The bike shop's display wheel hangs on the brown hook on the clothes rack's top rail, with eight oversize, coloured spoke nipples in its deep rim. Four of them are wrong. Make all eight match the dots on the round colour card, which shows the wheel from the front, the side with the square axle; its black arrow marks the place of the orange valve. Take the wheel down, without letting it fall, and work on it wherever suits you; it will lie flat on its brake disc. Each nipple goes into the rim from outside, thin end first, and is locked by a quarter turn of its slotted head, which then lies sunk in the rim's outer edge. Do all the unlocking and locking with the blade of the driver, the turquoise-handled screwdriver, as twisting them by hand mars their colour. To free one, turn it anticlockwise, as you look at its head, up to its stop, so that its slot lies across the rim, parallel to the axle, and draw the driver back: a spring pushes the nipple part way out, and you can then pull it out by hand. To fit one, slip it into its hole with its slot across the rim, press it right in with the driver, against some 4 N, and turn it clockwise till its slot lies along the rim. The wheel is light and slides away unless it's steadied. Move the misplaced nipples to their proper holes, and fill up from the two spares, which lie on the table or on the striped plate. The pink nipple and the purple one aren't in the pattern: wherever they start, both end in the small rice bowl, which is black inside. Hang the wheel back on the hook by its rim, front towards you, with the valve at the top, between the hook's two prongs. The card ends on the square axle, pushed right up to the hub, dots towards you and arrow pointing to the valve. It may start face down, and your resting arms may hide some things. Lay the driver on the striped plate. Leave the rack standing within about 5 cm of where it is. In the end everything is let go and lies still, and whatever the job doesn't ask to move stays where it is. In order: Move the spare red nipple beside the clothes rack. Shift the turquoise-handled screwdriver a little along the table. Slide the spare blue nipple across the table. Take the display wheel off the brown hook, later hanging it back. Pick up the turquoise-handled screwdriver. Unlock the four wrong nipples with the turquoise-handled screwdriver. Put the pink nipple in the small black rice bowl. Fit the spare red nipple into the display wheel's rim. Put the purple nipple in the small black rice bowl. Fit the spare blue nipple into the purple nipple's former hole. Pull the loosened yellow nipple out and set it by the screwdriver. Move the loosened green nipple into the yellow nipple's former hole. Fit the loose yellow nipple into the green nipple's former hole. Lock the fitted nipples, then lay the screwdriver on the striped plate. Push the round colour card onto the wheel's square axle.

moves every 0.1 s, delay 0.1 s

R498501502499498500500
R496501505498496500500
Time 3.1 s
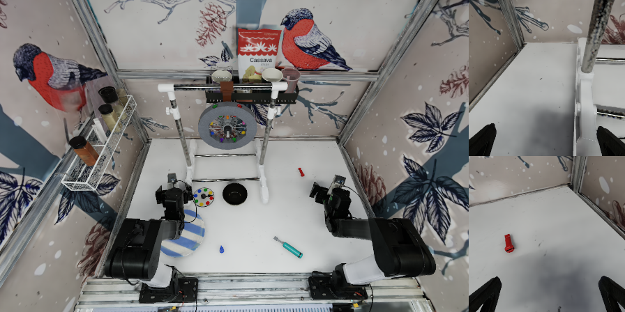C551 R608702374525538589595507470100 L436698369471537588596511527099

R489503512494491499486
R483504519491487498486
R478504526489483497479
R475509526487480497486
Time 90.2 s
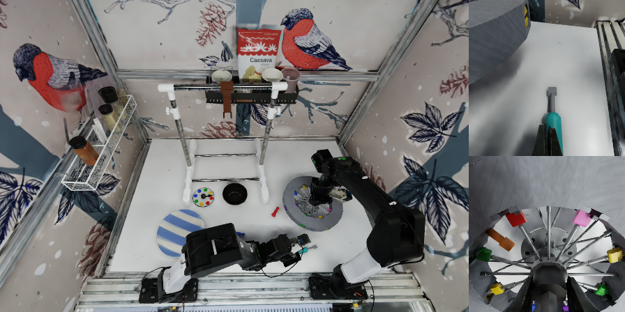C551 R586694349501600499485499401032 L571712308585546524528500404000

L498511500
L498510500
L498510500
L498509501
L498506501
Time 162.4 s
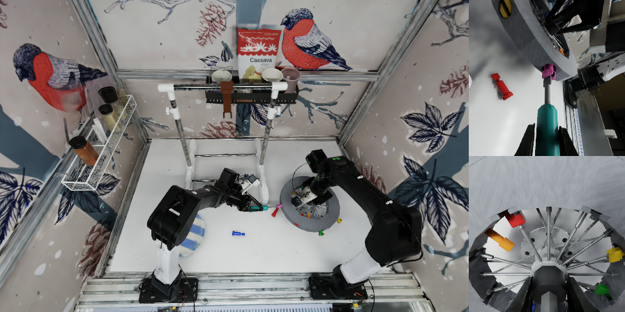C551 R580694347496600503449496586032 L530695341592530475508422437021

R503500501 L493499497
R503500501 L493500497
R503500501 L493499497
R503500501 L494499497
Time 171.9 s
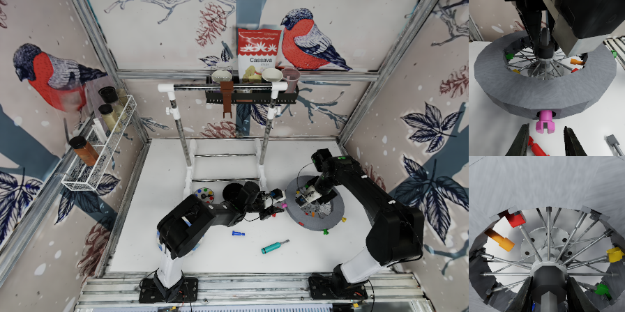C551 R585694348497600503448496585032 L553695343592536514514503401031

L503501503
L501502503
L500502503
L500501503
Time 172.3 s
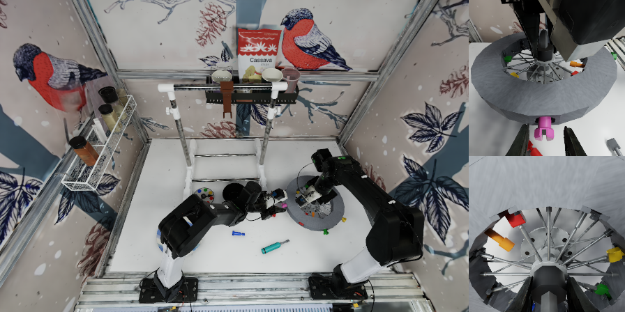C551 R585694348497600503448496585032 L554695343592537514513503401031

L500502503
L500501503
L500501502
hold
hold
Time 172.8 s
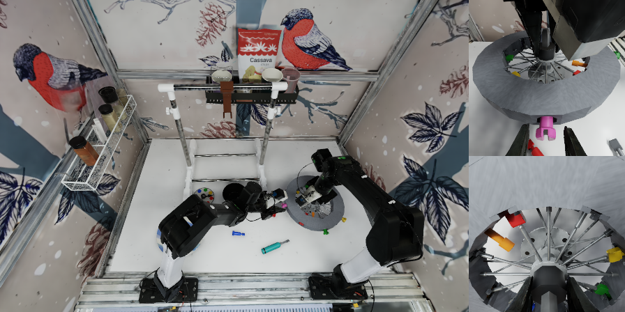C551 R585694348497600503448496585032 L554695344592537515515504401031

hold
hold
hold
L500500500499500500468
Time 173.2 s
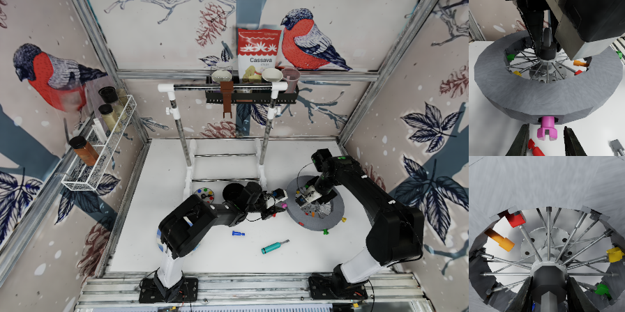C551 R585694348497600503448496585032 L554695344591537516516504401031

L500500500499500500468
L500500500500500500482
L500500500500501500482
L500500500500501500482
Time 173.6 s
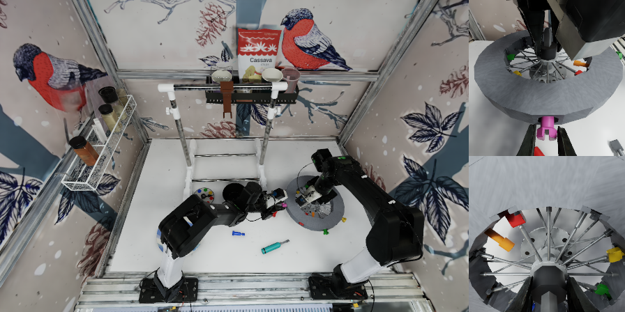C551 R585694348497600503448496585032 L554695344591537516516503401018

L498500499
L496500499
L490500498
L485500496
L480501493
L476500493
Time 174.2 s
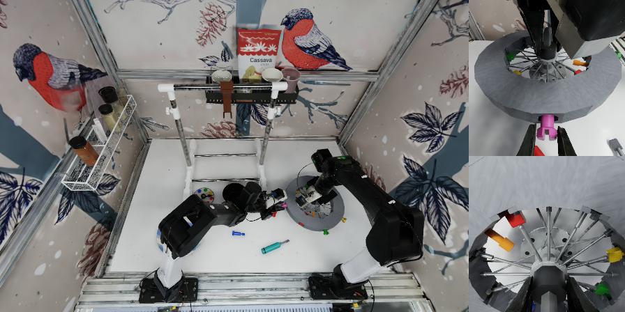C551 R585694348498600502448497585032 L552696344592537515516503401018

L479499494
L481499494
L483499495
L483499494
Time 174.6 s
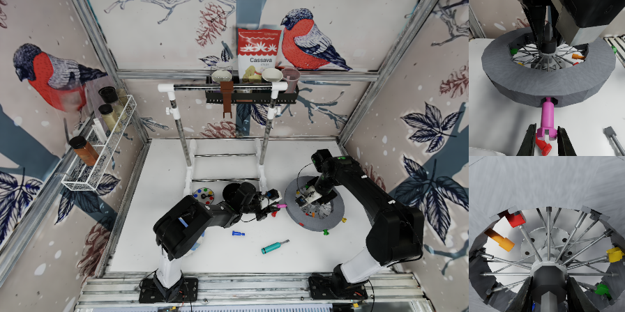C551 R585694348498600502448497585032 L547696343591537515516502401018

L484498495
L487496495
L487496495
L486496495
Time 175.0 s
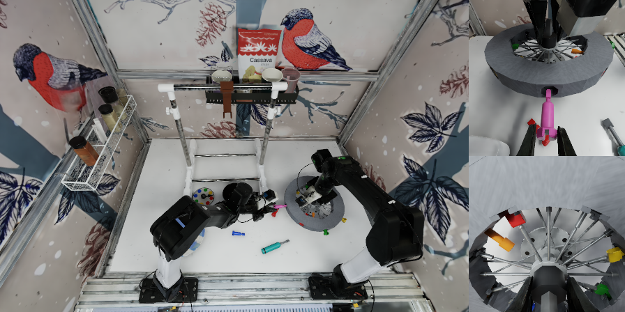C551 R585694348498600502448497585032 L545696343591538515516502401018

L488496495
L491495495
L494492495
L495491495502501498490
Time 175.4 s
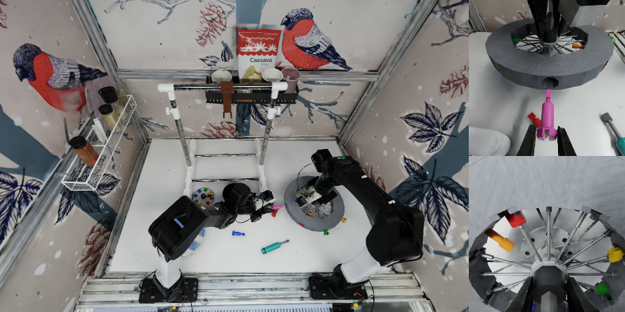C551 R585694348498600502448497585032 L543698343591539515516501401018

L495491495502502498490
L497491497503501498490
L499493500
L499497500
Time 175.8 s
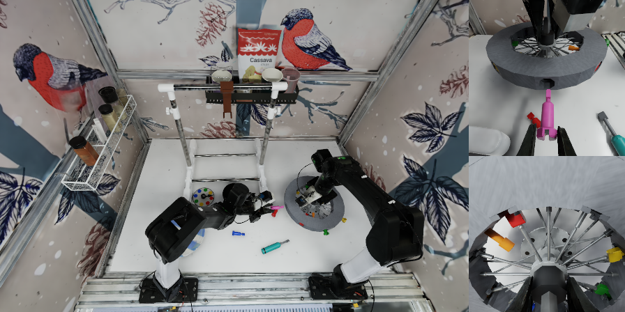C551 R585694348498600502448497585032 L542696341591538515515503401018

hold
hold
L500498501
hold
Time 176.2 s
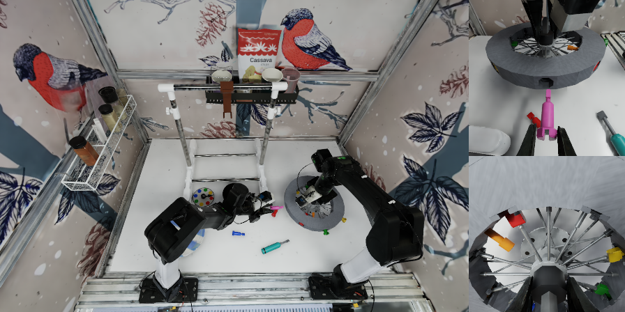C551 R585694348498600503448496585032 L542696341591538515515503401018

hold
L491499503498496503490
L482500506496492506490
L474501511493487509490
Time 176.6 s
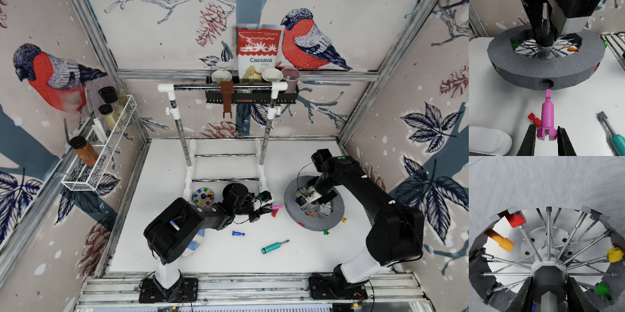C551 R585694348497600503448496585032 L540694342591537516516503401018

L469506514490482513490
L467513515487479516490
L465517515485478518490
L463518516484477518490
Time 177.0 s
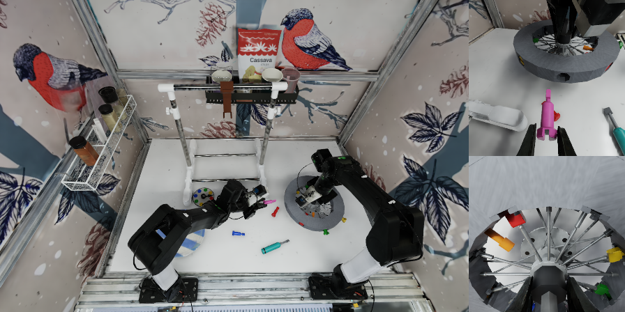C551 R585694348497600503448496585032 L532691345584547528531500405018

L463515517484476518490
L463511518485476517490
L463509517486476517490
L462509517486476517490
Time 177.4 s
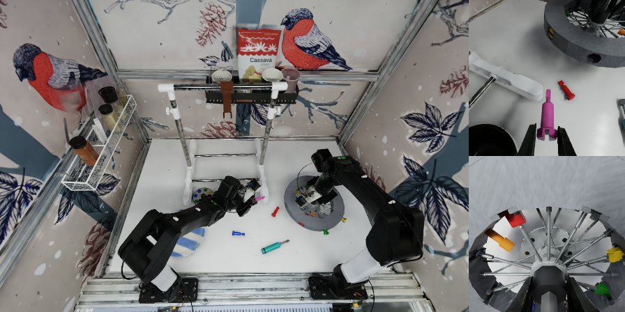C551 R585694348497600503448496585032 L522693350570561537550495414018

L462509516486476517490
L461508515486476517490
L462507512487477517490
L469508508489482514490
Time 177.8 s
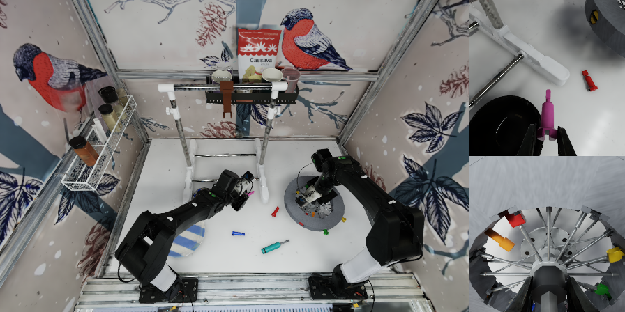C551 R585694348497600503448496585032 L513693356553573543567495426018

L472509506490484513490
L475510505491486511490
L477509505491487511490
L480509505492488510490
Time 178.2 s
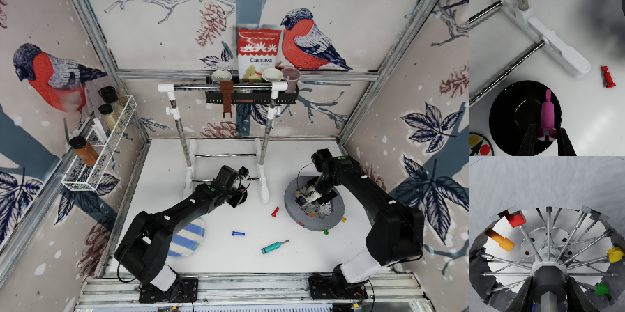C551 R585694348497600503448496585032 L507692358542579544576496435018

L483510504492489509490
L483512504493490509490
L484512504493490509490
L484511504493491509490
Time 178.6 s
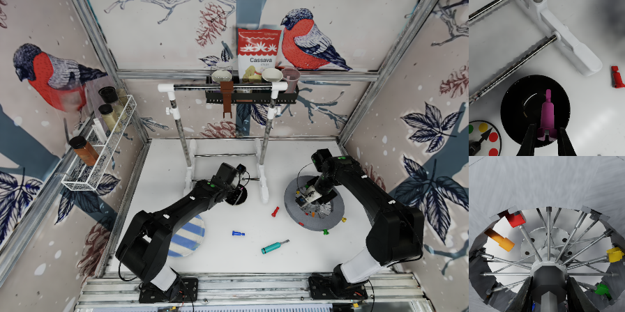C551 R585694348497600503448496585032 L504692359535583544580497440018

L486510504494492508490
L489510502495494506490
L491510501495495505490
L493510500496496505490
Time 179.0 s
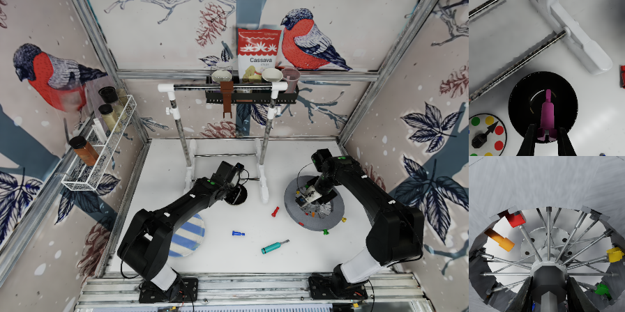C551 R585694348497600503448496585032 L502692359532584543582498443018

L494509501496496505490
L495509501496496505490
L496508501497497504490
L497505499498498502490
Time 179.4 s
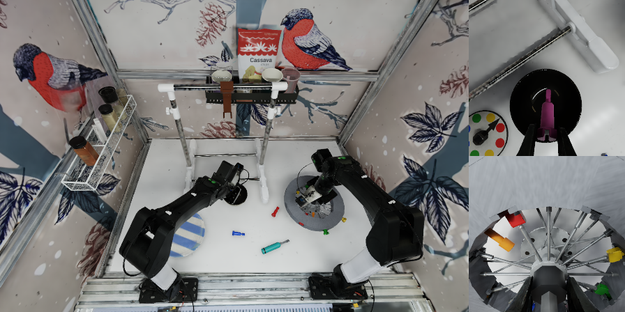C551 R585694348497600503448496585032 L501694360528586542584499445018

L498502499
hold
hold
hold
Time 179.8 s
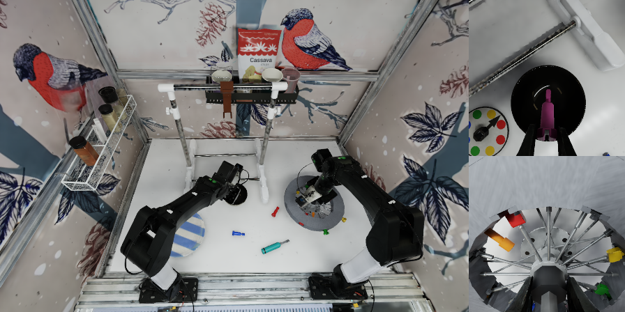C551 R585694348497600503448496585032 L501695360527587541584499446018

hold
L501502501
L501506501
L502515502
L502522502
L502522501
L501522500
L502517502
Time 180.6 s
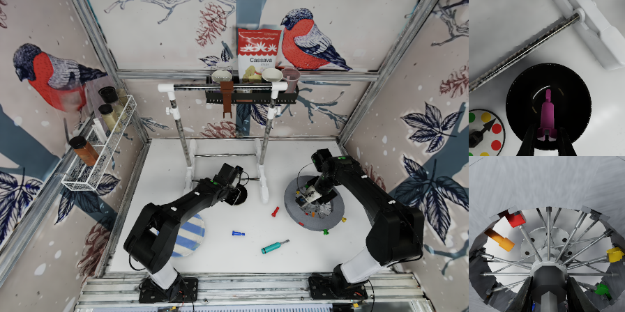C551 R585694348497600503448496585032 L501700360526588540584499446018

L502517502
L502517501
L501515500
L501513500
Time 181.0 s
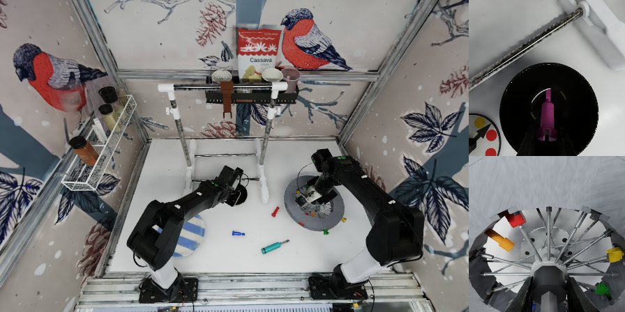C551 R585694348497600503448496585032 L501704361527587541584499446018

L501513500
L501514500
L500513499
L500510498
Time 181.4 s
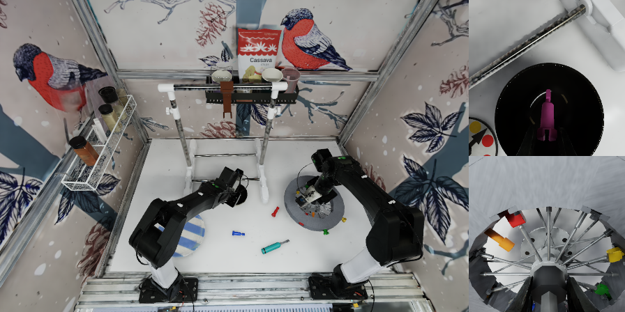C551 R585694348497600503448496585032 L502706361527587541584499446018

L500507498
L500506498
L500507497
L499507497
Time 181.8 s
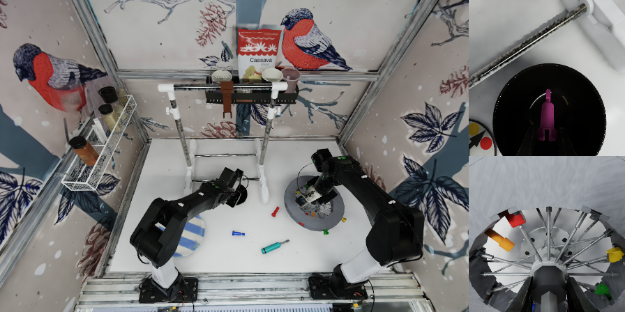C551 R585694348497600503448496585032 L502707362527587542584499446018

L499506497
L500503499
hold
hold
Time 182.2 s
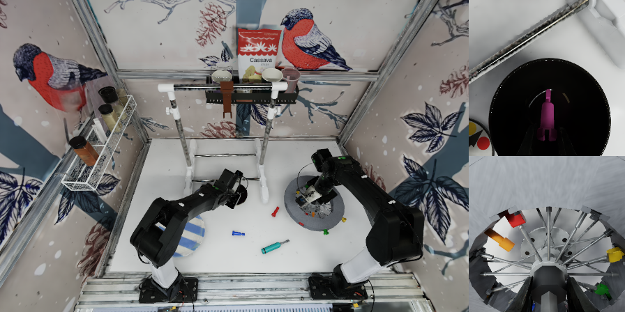C551 R585694348497600503448496585032 L501708361527587542584499446018

hold
hold
hold
L500501499500500501516
L500500499500500501516
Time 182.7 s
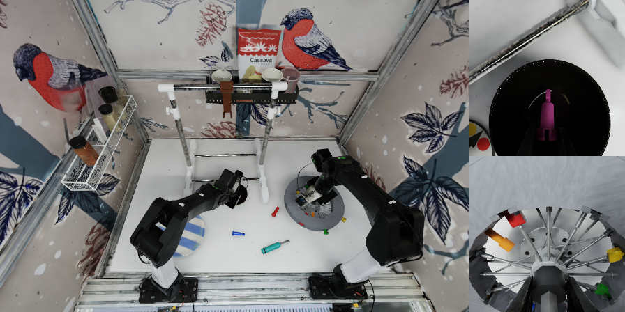C551 R585694348497600503448496585032 L502708361527587542584499446019

L500500499500500500514
hold
hold
hold
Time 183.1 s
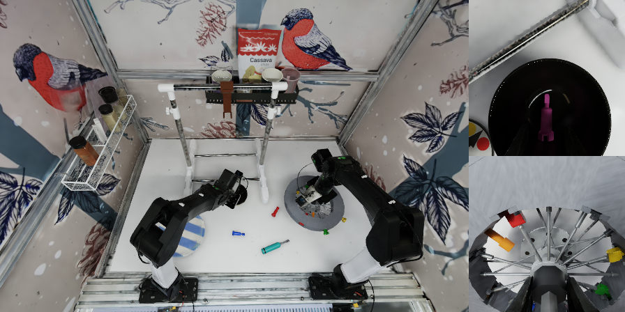C551 R585694348497600503448496585032 L501708361527587541584499446033

R501501500 L500495500
R503501500 L500490500
R508501501500503500490 L500478500
R513500501500505500490 L501466499
R516501501500506500490 L512454496504500497500
R517500500500506500490 L521448493508500495500
R513500500500505500490 L520458491508501495500
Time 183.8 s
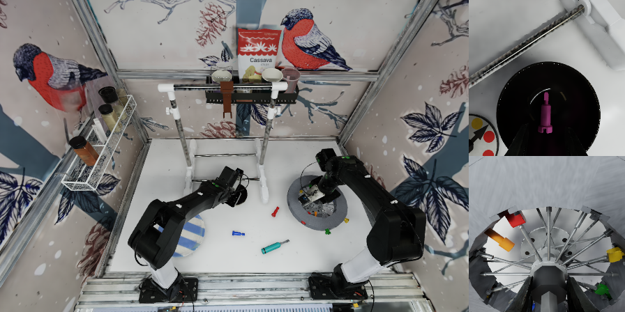C551 R590694349498600503454496589032 L504701360528586543584499446033

R512501500500504500490 L525467488509500494500
R511501500499504500490 L529473488510499493500
R511501500499504500490 L533474487512499491500
R510501499499503500490 L537480486514499489506
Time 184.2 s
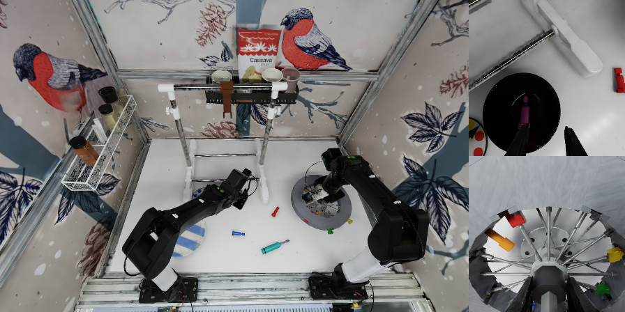C551 R594694349498600504459496591032 L513695354533582547582500443033

R507501499499503500490 L538485488516498488506
R506501499 L538488491517497488500
R503501499 L540492493517497487500
R502501499 L540496496517496486500
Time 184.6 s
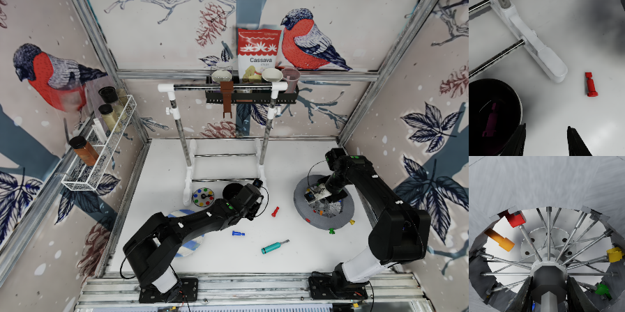C551 R596694349498600504461496592032 L525696346540573556581500441038

L538503497516496487500
L535509497514496488500
L531506499513497488500
L527502502512497488500
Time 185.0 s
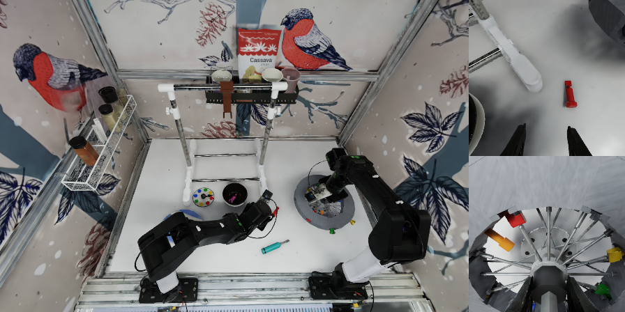C551 R596694349498600504461496592032 L536703342545563563581501441038

L522499503511497489500
L519497503510497491500
R500502499 L513494503508497493500
R500502499 L510494503506497494505
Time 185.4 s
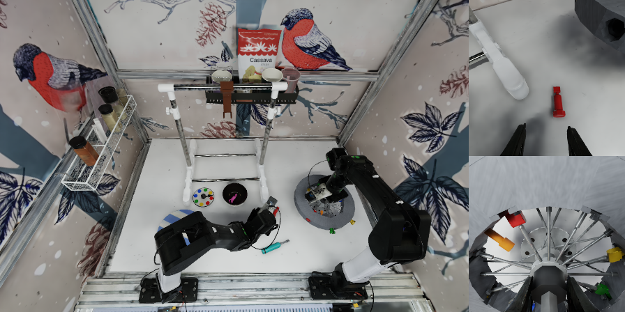C551 R596694349498600504461496592032 L541707341548556567581501441038

R500502499 L508496502505498494505
L508499501504498495500
L508502500504499496500
L508502500504499497500
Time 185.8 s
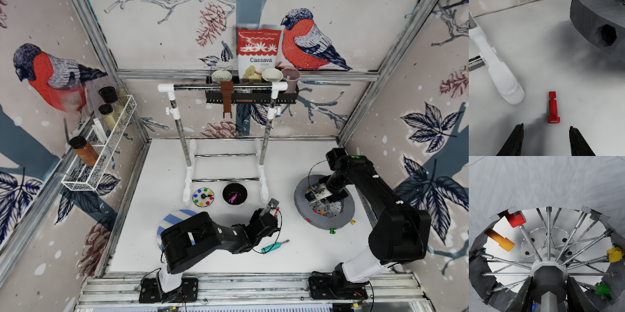C551 R596694349498600504461496592032 L543707341549552570581500442043

L508501500504499497500
L507500500504499497500
L505497501503499497500
L503495502503499497500
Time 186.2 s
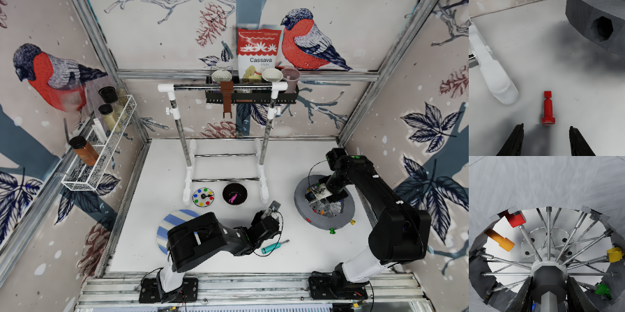C551 R596694349498600503461496592032 L545709340550550571581500442043

L502495502502499498500
L501496502
L501498501
L501498501
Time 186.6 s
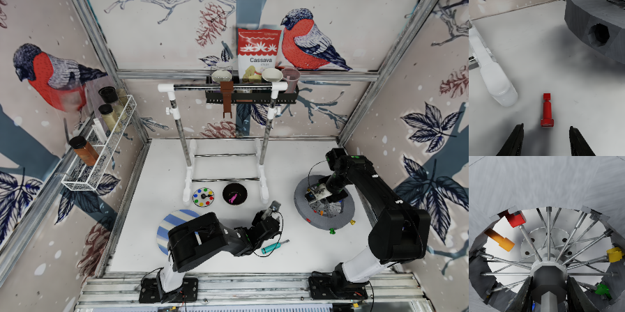C551 R596694349498600503461496592032 L545708341550549571582500442043

hold
hold
hold
hold
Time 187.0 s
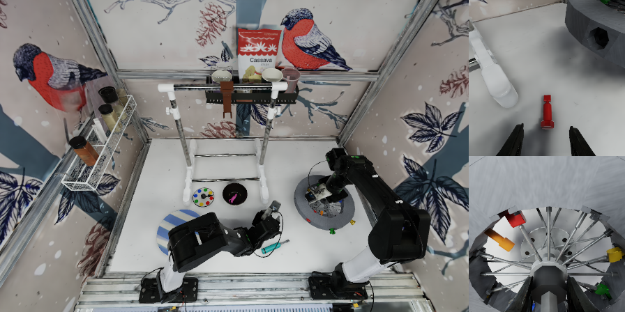C551 R596694349498600503461496592032 L545708341550548572582500443043

L502504502
L504508504
L506513507
L508513510
L511508511
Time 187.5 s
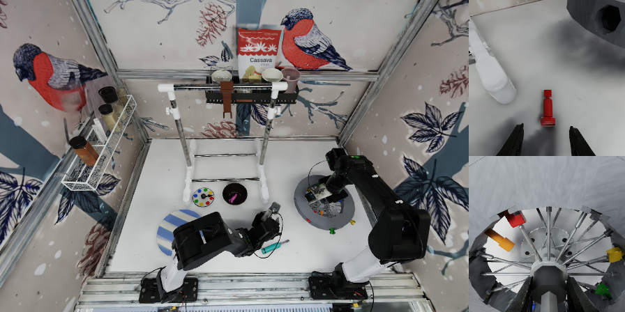C551 R596694349498600503461496592032 L546714341549550571582501443043

L511502510501501497500
L508500509501501497495
L507500508501501497495
L506502506501502497500
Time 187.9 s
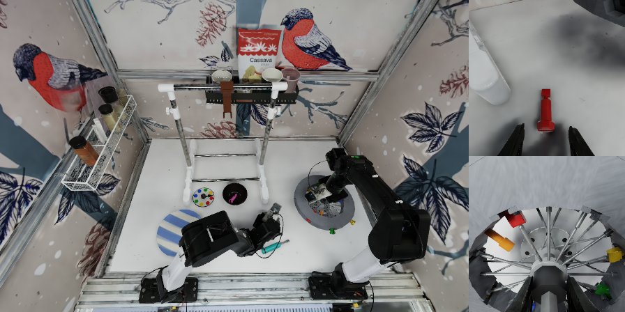C551 R596694349498600503461496592032 L547717342549549572582501443039

L506503505
L506500505
L505500504
L505501504
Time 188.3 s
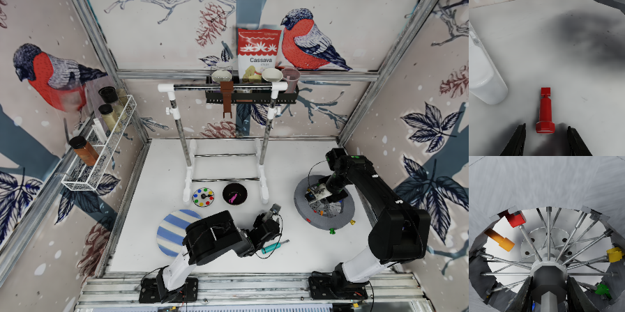C551 R596694349498600503461496592032 L548719343550549572582500443039

L505501504
L504499504
L504498504
L503498503
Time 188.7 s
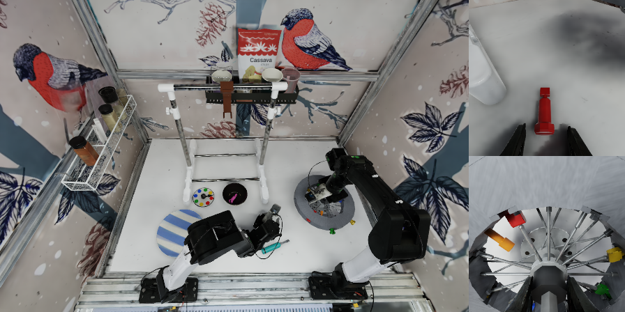C551 R596694349498600503461496592032 L548720343550548572582500443039

L503498503
L503498503
L503498503
L503498502
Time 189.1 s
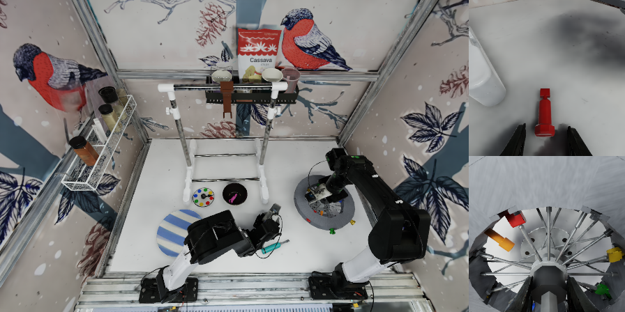C551 R596694349498600503461496592032 L548719344551548572582500442039

L502499501
hold
hold
hold
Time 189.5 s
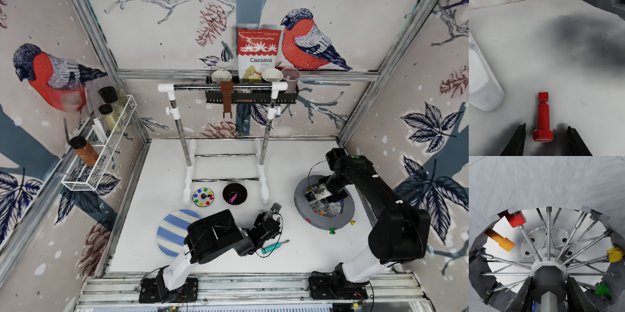C551 R596694349498600503461496592032 L549719344552547571581499441039

hold
L499501500500499501461
L499501500500499501461
L499501500500499501482
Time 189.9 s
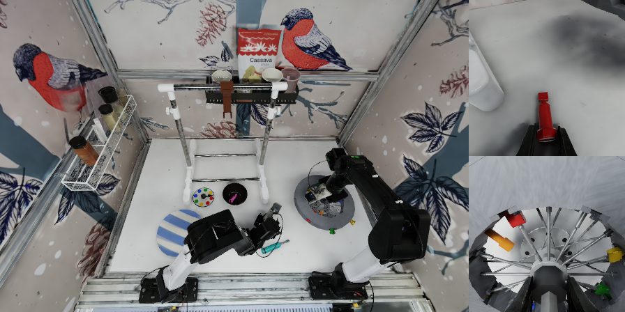C551 R596694349498600503461496592032 L549719344552547571581499441018

L499501500500499501482
L499501500500499501482
hold
hold
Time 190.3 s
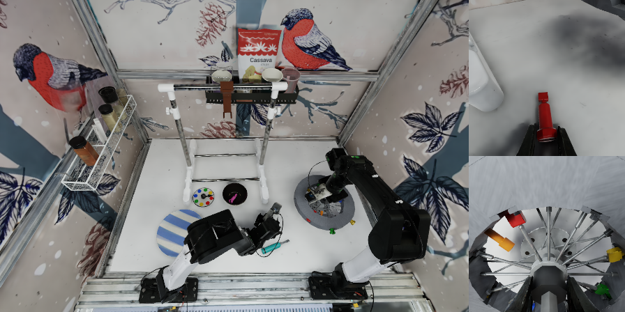C551 R596694349498600503461496592032 L549719344552548571581499442018

L499501499
hold
hold
hold
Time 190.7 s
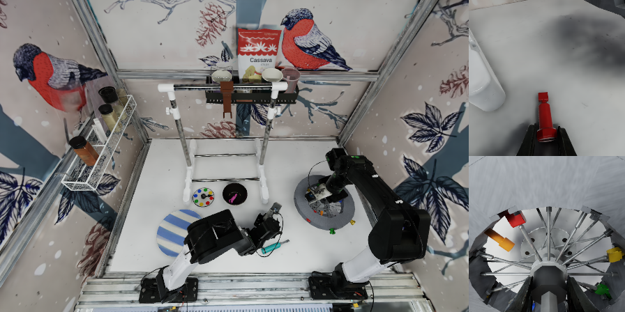C551 R596694349498600503461496592032 L549719344551548572582500442019

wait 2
R496500499 L499496500
R492500499 L499490500
R481500498500493500490 L498477499499501499490
R470500497500486500490 L498466498498503499490
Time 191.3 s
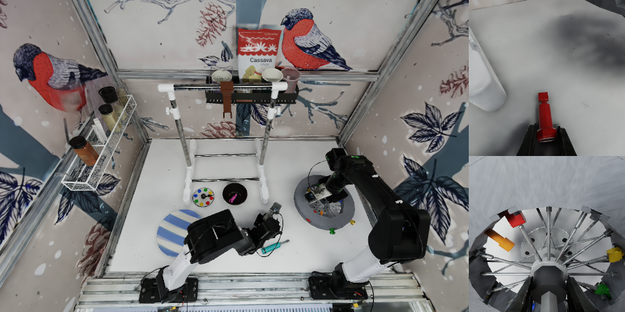C551 R595694349498600503460496592032 L548719344550549572582501443019

R468500497500486500490 L497461498495508494490
R474500497500490500490 L497462498493513490490
R486500498500495500490 L494473498489518488490
R494500499 L494482494487522488490
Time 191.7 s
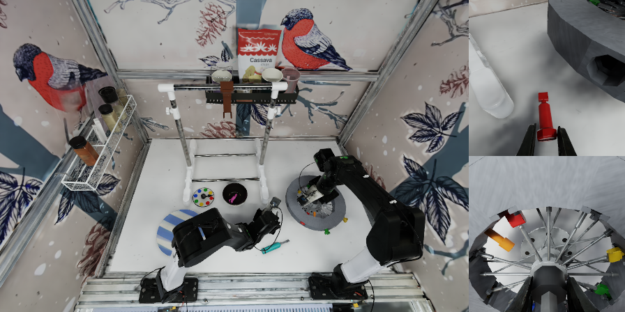C551 R586694348497600503449496586032 L546709346556549566578493438019

R498500500 L497483489486525486490
L501479485486527484490
L503475484486528483490
L503473483487529482490
